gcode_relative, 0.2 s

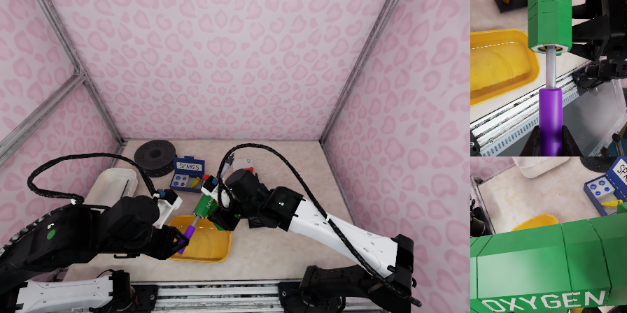R 185 8 243, 25 66 -71, 86 -48 -14, 45. L 81 88 292, 21 -60 -78, -34 -79 51, 20. Camera -105 -28 828, 66 -4 -75, -2 -100 3

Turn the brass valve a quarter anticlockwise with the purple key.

T1 G91 G1 X-0.9 Y-0.2 Z-0.4 A0.0 B0.0 C0.1 S0.0
T2 G91 G1 X-0.6 Y0.2 Z0.2 A0.0 B0.0 C0.0 S0.0
